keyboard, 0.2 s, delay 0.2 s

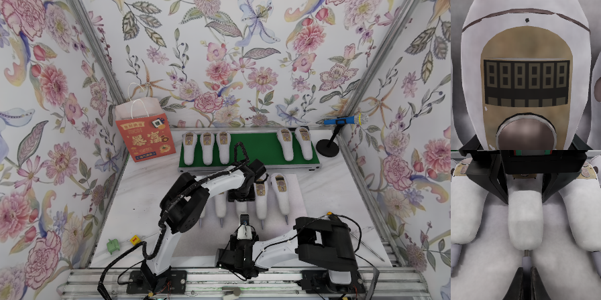R 62 857 320, 0 49 87, 100 0 0, 9. L 60 851 445, 1 99 16, 100 -2 4, 59. Camera 875, -1 76 64, 100 1 0

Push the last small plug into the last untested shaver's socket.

R> d1 r9 w9 i2 e2 j1 x9 L> f1 w1 x25
